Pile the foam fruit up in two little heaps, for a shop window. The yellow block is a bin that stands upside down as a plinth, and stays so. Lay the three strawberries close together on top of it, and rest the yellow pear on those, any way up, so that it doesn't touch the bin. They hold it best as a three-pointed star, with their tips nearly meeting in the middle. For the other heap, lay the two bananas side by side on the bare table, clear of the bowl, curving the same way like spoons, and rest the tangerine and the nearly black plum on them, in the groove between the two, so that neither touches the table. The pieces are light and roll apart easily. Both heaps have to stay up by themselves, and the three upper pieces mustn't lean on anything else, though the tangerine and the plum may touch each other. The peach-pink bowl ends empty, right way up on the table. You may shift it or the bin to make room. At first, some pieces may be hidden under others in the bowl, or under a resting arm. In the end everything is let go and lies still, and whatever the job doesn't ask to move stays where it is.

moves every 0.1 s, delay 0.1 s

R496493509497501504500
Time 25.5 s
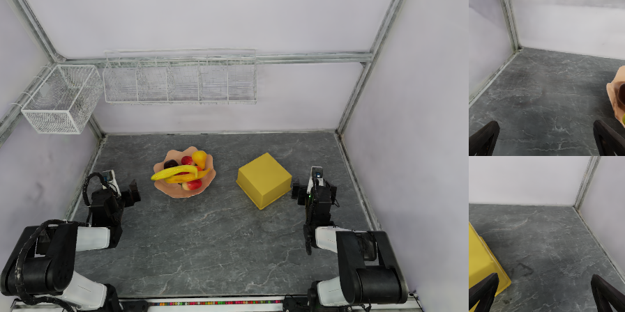C551 R568695379519532593598490483096 L393698379477531592597500524097

R492485519494502508500
R487482528490504513492
R485484531488505517492
R486498527483508519489
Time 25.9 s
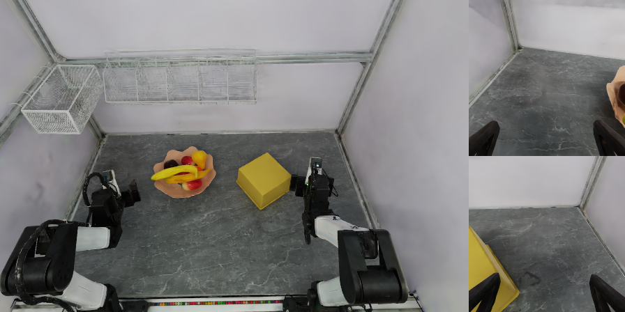C551 R565689386517537591599497483091 L393698379477531592597500524097

R488514523478510519494
R487525521476511519491
R488525520476512518494
R488524520477514517490
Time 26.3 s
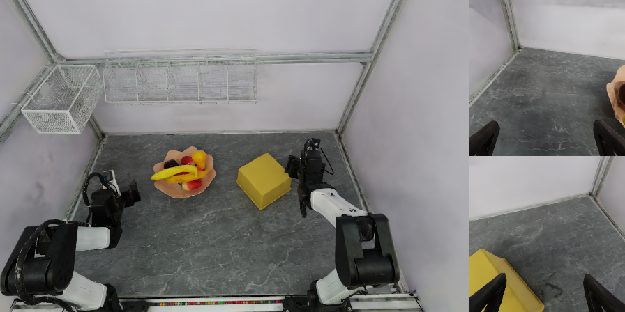C551 R560689398513555582596514475077 L393698379477531592597500524097

R488522520478515516493
R488523519478516515492
R489525517477516514495
R489527515477517513500
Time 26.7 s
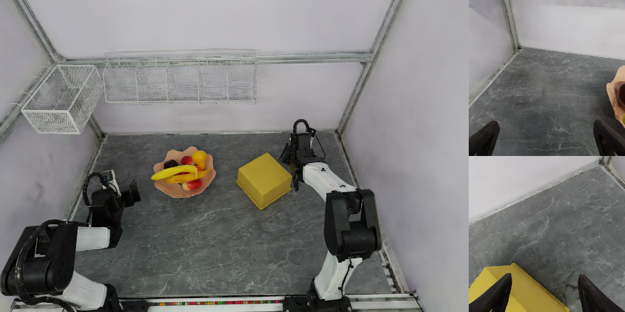C551 R556693409512571569589523460067 L393698379477531592597500524097

R489529513477518512500
R491525502482513508500
R492525499482513506500
R493524497483512505500
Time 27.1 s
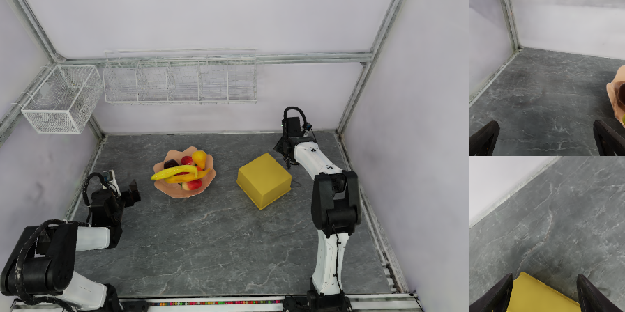C551 R553698415513581557581525447066 L393698379477531592597500524097

R493520504485512505500
R495518499488509503500
R496519493488508502500
R496517492489507501500
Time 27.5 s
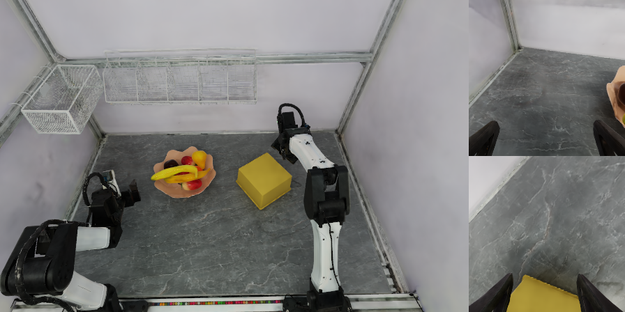C551 R551702418513588546573523436066 L393698379477531592597500524097

R495516496490507501500
R495516496490506501500
R496516495490506501500
R497516495491506501500
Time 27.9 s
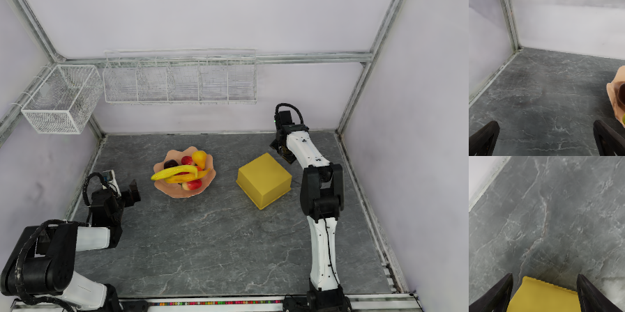C551 R550705419514590541569521431066 L393698379477531592597500524097

R496515495491505500500
R496513494492504500500
R497511493493502499500
R498509491494501499500
